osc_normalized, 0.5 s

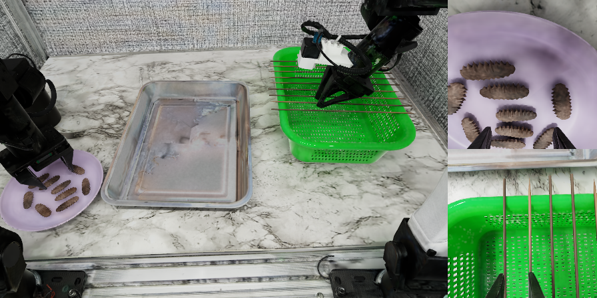R 345 -237 127, 5 50 -86, 99 -10 0, 19. L 213 318 45, 1 -1 -100, 76 -65 2, 53. Camera -124 -39 500, 66 2 -75, 0 -100 -2

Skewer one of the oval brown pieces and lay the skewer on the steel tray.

[0.003, 0.001, 0.001, 0.000, -0.002, 0.007, 0.59, -0.003, -0.002, -0.001, 0.000, 0.000, 0.000, -0.17]
